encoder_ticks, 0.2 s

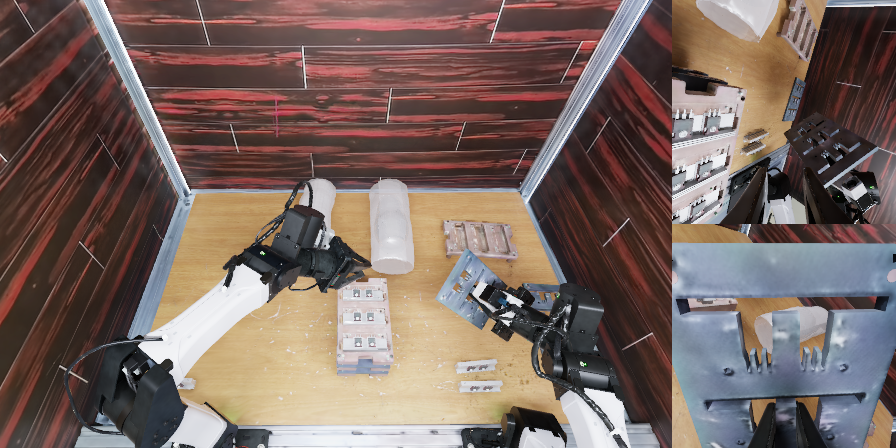R joints -11 37 33 -26 -44 -54, 244 -235 218, 74 55 -37, 66 -56 50, 12. L joints -33 84 71 -28 32 -73, 291 6 246, 24 -80 -55, 28 -49 83, 23. Camera -111 57 890, 63 0 -78, 0 -100 -1
1928,2471,2420,1756,1552,1432,12,1669,2999,2859,1728,2414,1220,23

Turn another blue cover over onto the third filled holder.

2073,2448,2361,2080,1481,1386,0,1751,2994,2759,2092,2761,1053,23
